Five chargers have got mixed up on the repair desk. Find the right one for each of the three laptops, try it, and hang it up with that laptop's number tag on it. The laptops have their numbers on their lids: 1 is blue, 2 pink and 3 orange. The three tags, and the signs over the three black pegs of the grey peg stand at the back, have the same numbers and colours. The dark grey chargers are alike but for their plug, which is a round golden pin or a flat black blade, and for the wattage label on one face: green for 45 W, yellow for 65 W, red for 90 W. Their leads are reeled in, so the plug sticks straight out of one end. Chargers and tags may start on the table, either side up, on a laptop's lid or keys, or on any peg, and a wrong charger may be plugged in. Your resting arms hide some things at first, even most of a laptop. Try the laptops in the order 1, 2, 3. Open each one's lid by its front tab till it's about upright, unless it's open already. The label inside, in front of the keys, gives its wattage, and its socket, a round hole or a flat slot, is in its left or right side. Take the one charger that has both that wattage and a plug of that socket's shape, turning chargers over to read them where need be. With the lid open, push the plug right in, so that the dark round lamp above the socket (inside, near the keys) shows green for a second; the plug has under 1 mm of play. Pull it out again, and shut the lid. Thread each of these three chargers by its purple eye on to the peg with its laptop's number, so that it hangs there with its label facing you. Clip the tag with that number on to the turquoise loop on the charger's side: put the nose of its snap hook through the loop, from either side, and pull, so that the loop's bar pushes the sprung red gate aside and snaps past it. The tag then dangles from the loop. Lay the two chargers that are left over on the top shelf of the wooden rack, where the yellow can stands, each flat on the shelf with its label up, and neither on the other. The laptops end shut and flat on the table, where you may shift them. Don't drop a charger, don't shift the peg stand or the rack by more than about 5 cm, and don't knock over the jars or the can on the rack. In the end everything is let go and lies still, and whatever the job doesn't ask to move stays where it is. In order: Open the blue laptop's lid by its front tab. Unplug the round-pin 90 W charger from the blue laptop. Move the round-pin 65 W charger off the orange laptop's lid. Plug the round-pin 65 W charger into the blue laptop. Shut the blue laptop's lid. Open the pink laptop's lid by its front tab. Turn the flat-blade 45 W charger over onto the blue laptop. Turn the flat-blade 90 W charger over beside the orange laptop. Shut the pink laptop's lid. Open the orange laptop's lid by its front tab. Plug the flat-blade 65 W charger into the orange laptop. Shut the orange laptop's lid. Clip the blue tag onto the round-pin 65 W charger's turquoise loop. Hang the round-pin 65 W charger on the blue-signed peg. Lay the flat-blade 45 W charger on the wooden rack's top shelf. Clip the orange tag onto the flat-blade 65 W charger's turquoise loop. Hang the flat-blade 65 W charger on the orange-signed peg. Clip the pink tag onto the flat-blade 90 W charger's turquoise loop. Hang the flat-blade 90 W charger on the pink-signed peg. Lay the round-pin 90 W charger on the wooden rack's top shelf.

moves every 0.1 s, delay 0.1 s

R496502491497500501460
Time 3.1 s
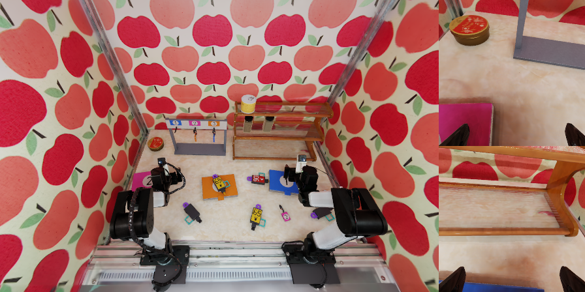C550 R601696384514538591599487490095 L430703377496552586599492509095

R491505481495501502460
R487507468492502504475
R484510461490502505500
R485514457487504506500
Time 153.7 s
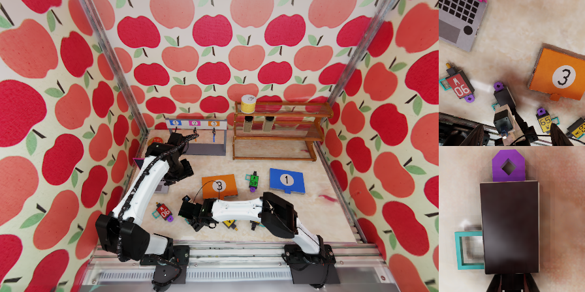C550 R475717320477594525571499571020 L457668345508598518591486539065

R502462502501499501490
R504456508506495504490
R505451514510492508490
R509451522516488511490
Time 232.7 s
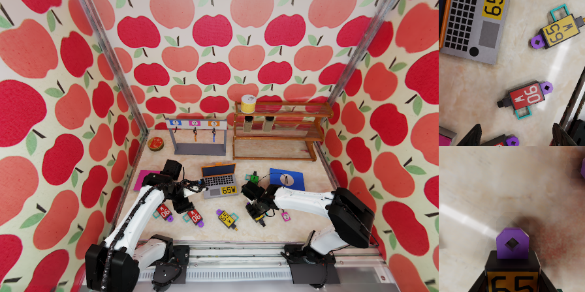C550 R541714328492598516585499552044 L466685330533594510534498406070

hold
R500501500
R500502500
R500505500
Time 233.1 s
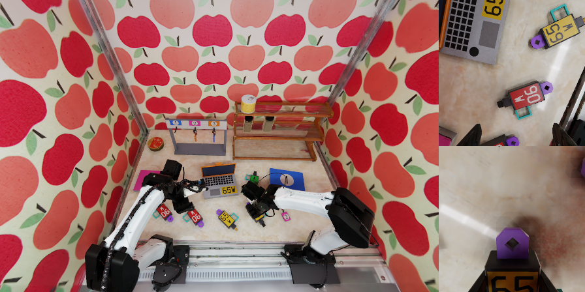C550 R541714328492598516586499552044 L466685330533594510534498406070

R500507500
R500507500
R500507500
R499506500
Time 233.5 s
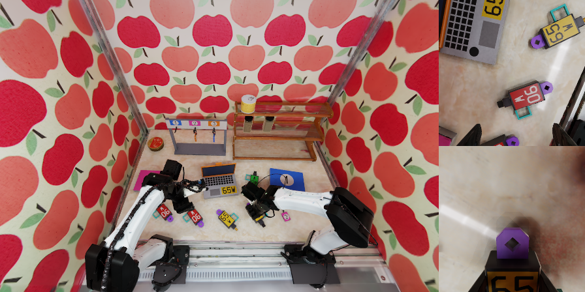C550 R541716328491598516586499552044 L466685330533594510534498406070

R499505500
R500504500
R500502500500500500522
R500502500499500500522
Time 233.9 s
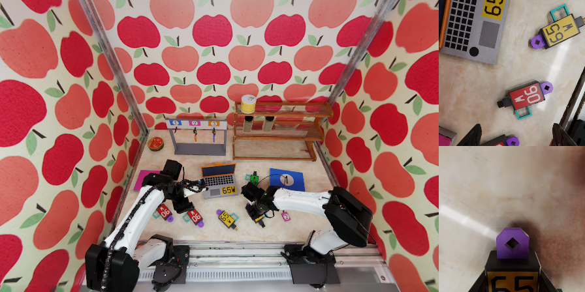C550 R541716328491598516586499552044 L466685330533594510534498406070

R500502500499500499520
hold
hold
hold
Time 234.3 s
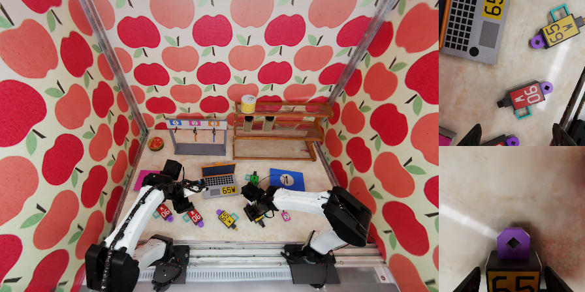C550 R541717328491598515586499552065 L466685330533594510534498406070

hold
hold
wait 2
R499498501
hold
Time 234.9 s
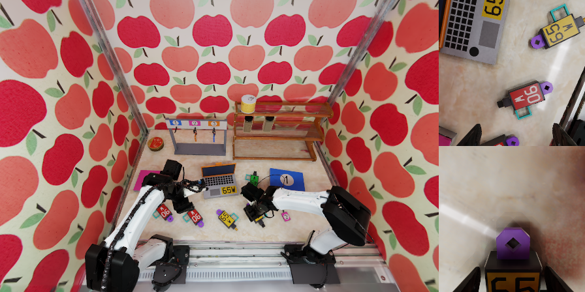C550 R541717328492599515586499552065 L466685330533594510534498406070

hold
hold
hold
R501491498 L507502501500504500500
R501481496501499500500 L514504501500508499500
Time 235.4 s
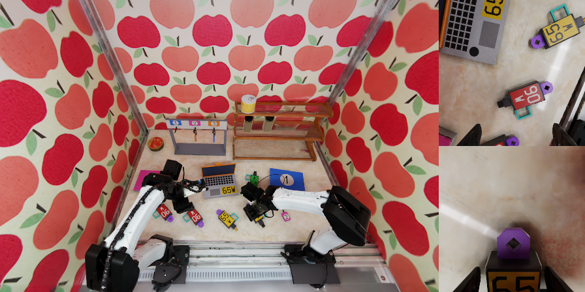C550 R541717328492599515586499552065 L466685330533594510534498406070

R505467498501501501500 L524507501500514499500
R508456501501503502500 L530507503501517498500
R510458502501504502500 L529506504501517498500
R520463505500508501500 L529504506502516497500
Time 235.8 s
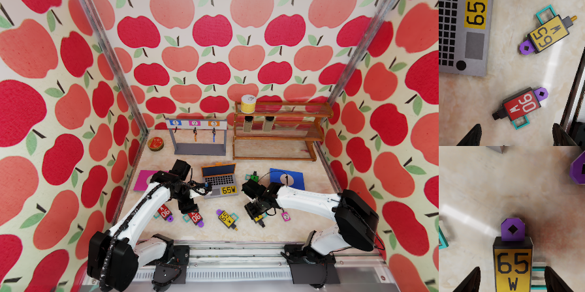C550 R541708329490598516586500551065 L473688329533594503521496402070

R529469507498512500500 L529503506502516496500
R534469510498514500500 L531504505502518496500
R523476506499510501500 L523502504502513496500
R522476506499510501500 L523502503502513496500
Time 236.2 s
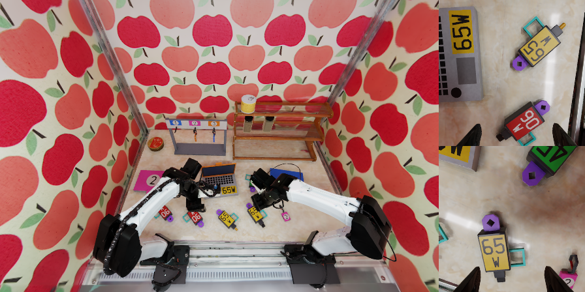C550 R550697334492598518592501538065 L483691331534594497503496400070

R524475507499511502500 L524502503501514496500
R529469513499515502500 L530504503501517496500
R522474509500511503500 L523503502500514496500
R521474508500510502500 L523503502501514496500
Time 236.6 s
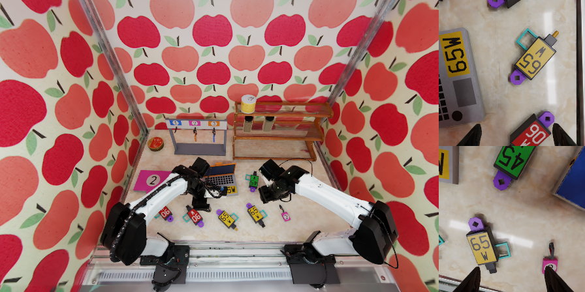C550 R557689339493598519597502525065 L490693332535593493490496401070

R524474507499511502500 L524503501501515496500
R528469512499514503500 L530504501500518496500
R522475509500511503500 L523504500500514497500
R521476506500510502500 L523504500500514497500
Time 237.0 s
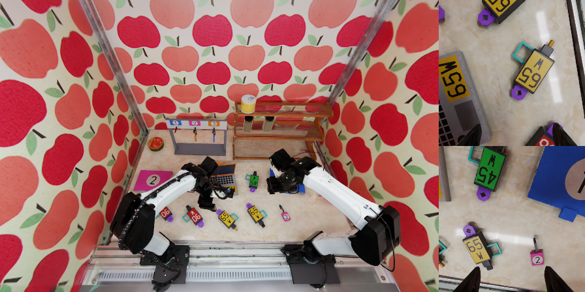C550 R564682343494598519599504513065 L496694333535593488478496403070

R523475506499510502500 L523504500500515496500
R527469511500513503500 L528505500499517496500
R521476509500510502500 L522504499499514497500
R518483505498507501500 L527506499499517497500
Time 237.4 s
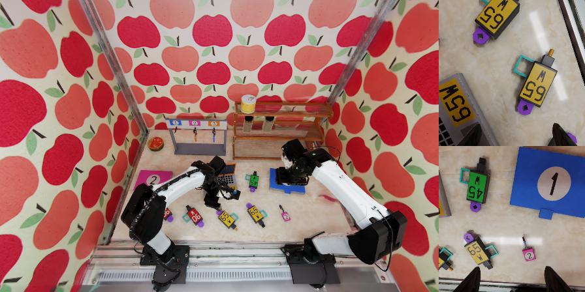C550 R572673347494597522600506499065 L503696334534593484464497407070

R517485503497507501500 L533507498499521496500
R513488503498505502500 L541510498498526496500
R507492501499503501500 L541512496497528497500
R501499497 L539512495496528498500
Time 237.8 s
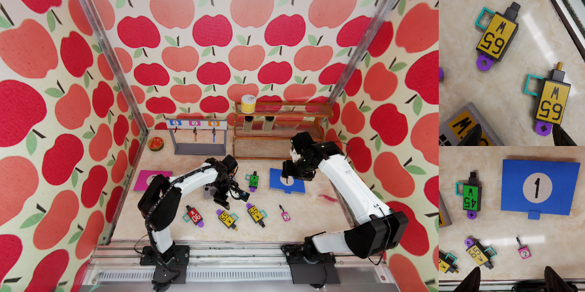C550 R577668350495598521599507490065 L516698336533592478446499416070

R499500497 L534511493496527498500
L521508491496521499500
L515507489495518500500
L512506489495516501500
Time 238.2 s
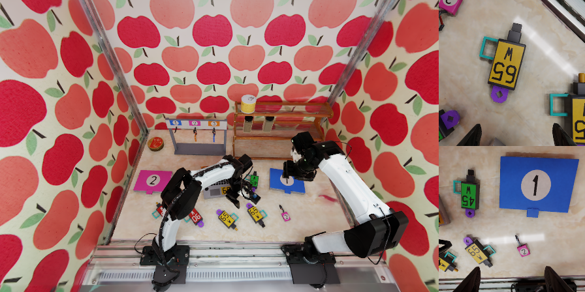C550 R577668349496598520599506490065 L529701337529591472428502431070

L513507491495515501500
L510508489494513501500
L505508489494511502500
L503506490494509502500
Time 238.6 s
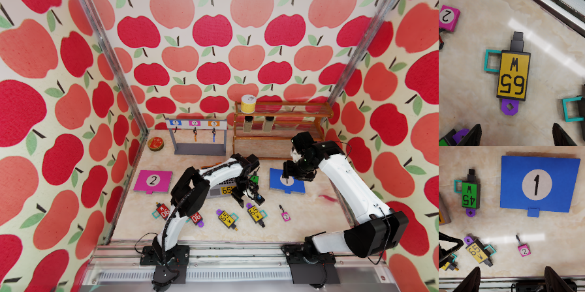C550 R577668349495598519599507490065 L535702337526591468419502441070

L503505490494508502500
L503506490494508502500
L503506490494508502500
L502507490494507502500
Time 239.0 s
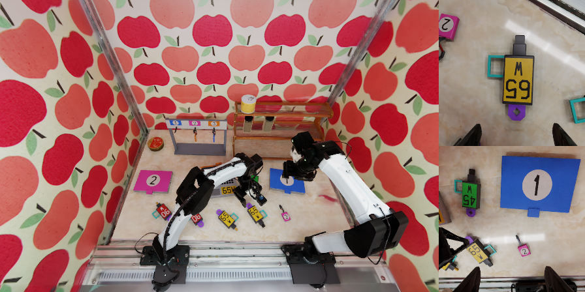C550 R577668349495598519599507490065 L538703338524591466415503448070

L498506489494505502500
L496505489494503502500
L495504490494502502500
L495504490495502502500
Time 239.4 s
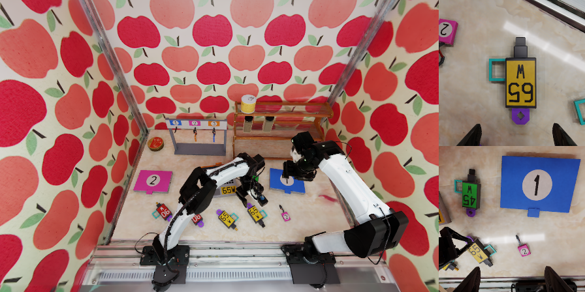C550 R577668349495598519599507490065 L539704337523591465413503450070

L495504490495502502500
L495504491495502502500
L495504492495501502500
L496504494496501502500
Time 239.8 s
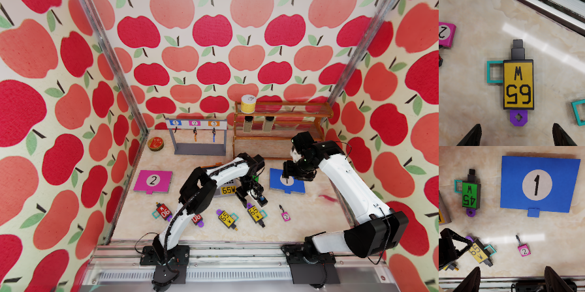C550 R577668349495598519599507490065 L539704336522590463413502451070

L497503496
L498501498
hold
hold
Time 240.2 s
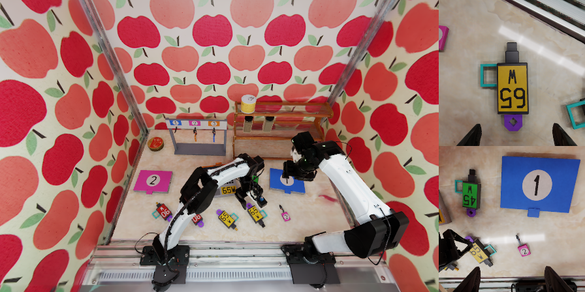C550 R577668349495598520599507490065 L538705335521590461412499452070

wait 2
L503508497
L506516493501499500500
L505516493
L508518494
L510515498502497498500
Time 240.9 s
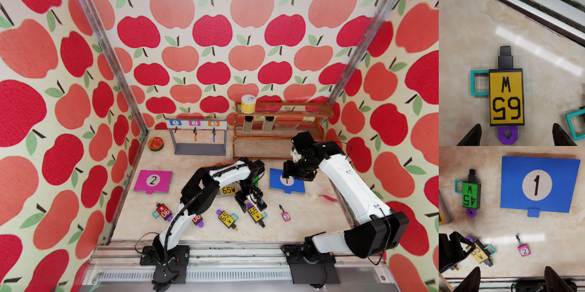C550 R577668349495598520599507490065 L538709331519589459412497453070

L509516499502497498500
L508515499501497499500
L509513499
L508511500
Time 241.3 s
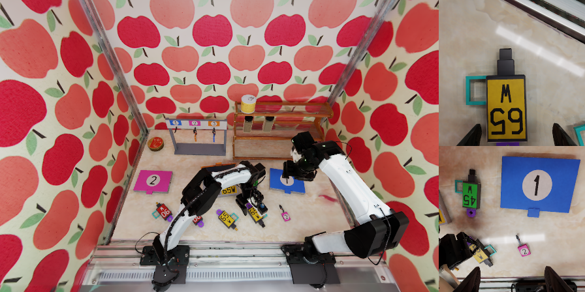C550 R577668349495598520599507490065 L540712330519589460412498452070

L506511499
L505511499
L505512499
L506511499
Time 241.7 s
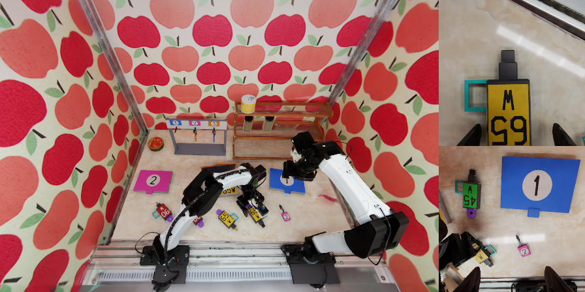C550 R577668349495598520599507490065 L541715330520590460412498452070

L505508500
L504506500
L503504501
L503504501
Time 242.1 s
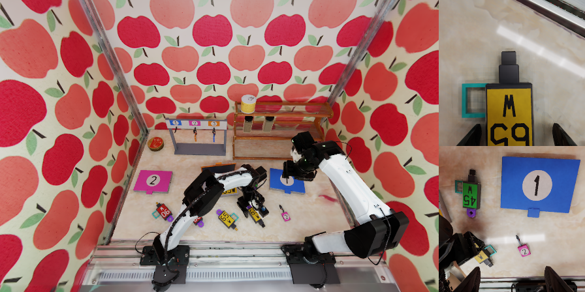C550 R577668349495598520599507490065 L541716329520590460412498452070

L503503501
L503503501
L502503501
L502502501
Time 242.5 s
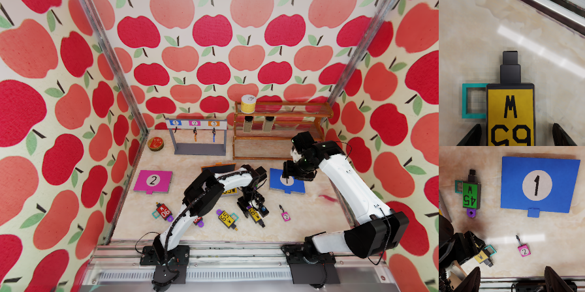C550 R577668349495598520599507490065 L541716329521590461413499451070

hold
hold
hold
hold
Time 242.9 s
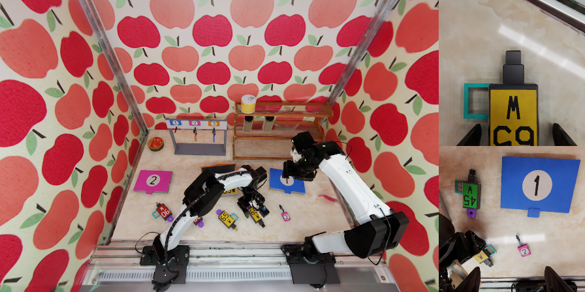C550 R577668349495598520599507490065 L542717330521590461413499450070

hold
L499500500500500500460
L499500500500500500460
L499499500500500500460
L499499500500500500460
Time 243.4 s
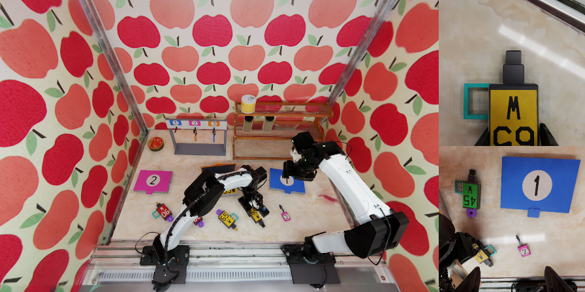C550 R577668349495598520599507490065 L542717330521590461413499450044

L499499500500500500460
L499500500500500500460
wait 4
L499490499
L499480499
L490466503500497500490
L482453506500494500490
